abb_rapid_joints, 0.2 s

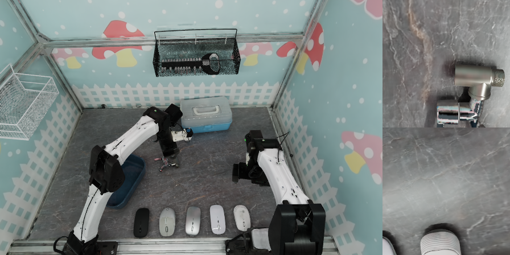R joints 1 78 62 -75 0 10, 218 -304 120, -1 0 -100, -16 -99 0, 92. L joints -36 135 131 -79 2 34, 388 15 101, 7 -10 -99, -94 -34 -4, 82. Camera -120 -81 888, 63 0 -78, -1 -100 -1
T_ROB_R: MoveAbsJ [0.8,78.2,62.5,-74.7,0.1,9.8], vmax, fine, tool0;
T_ROB_R: g_MoveTo 92.1;
T_ROB_L: MoveAbsJ [-35.9,135.2,131.1,-79.4,2.5,34.3], vmax, fine, tool0;
T_ROB_L: g_MoveTo 81.6;

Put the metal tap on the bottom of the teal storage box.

T_ROB_R: MoveAbsJ [0.6,78.8,63.4,-75.0,0.1,8.6], vmax, fine, tool0;
T_ROB_R: g_MoveTo 92.7;
T_ROB_L: MoveAbsJ [-35.8,136.0,132.1,-87.1,0.4,36.0], vmax, fine, tool0;
T_ROB_L: g_MoveTo 81.5;
